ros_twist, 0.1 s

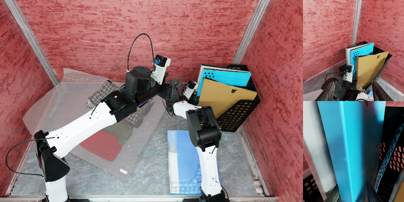R 509 -329 147, 38 -92 -8, -91 -39 13, 34. L 374 -145 406, 68 -72 -15, -71 -69 12, 61. Camera -127 -60 872, 64 -1 -77, 0 -100 1

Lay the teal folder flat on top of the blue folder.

right_twist: {linear: {x: -0.001, y: -0.004, z: -0.003}, angular: {x: 0.00, y: 0.00, z: 0.00}}
right_gripper: {position: 0.035}
left_twist: {linear: {x: 0.000, y: 0.000, z: 0.000}, angular: {x: 0.00, y: 0.00, z: 0.00}}
left_gripper: {position: 0.060}
